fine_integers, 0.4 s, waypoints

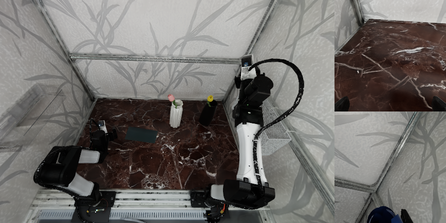R 422 -419 551, 91 -34 23, -41 -77 49, 22. L 384 336 77, 90 25 -36, 25 -97 -5, 93. Camera -86 -54 865, 63 -2 -78, 0 -100 3
42222,-41936,55066,16131,1318,18495,2243,38384,33598,7743,-24415,-2624,-16535,9320

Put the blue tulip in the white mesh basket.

43690,-44193,49974,16906,463,17968,1665,38389,33604,7755,-24409,-2626,-16537,9320
